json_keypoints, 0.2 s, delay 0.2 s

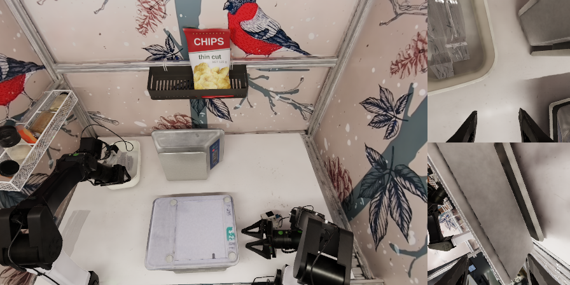R 149 -199 107, 15 93 -32, -41 -23 -88, 62. L 381 264 139, 34 -29 -89, -8 -96 28, 45. Camera -125 -85 900, 67 -1 -74, -3 -100 -1
{"right": {"points": [130.2, -311.4, 145.9, 165.4, -189.6, 143.6, 131.6, -208.9, 71.2]}, "left": {"points": [339.9, 298.6, 246.0, 378.0, 232.9, 147.7, 383.4, 294.7, 129.6]}}

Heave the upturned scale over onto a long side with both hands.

{"right": {"points": [130.2, -311.4, 145.9, 165.5, -189.5, 143.8, 131.5, -208.9, 70.9]}, "left": {"points": [288.4, 293.5, 250.6, 301.2, 205.8, 163.3, 305.7, 262.8, 131.3]}}
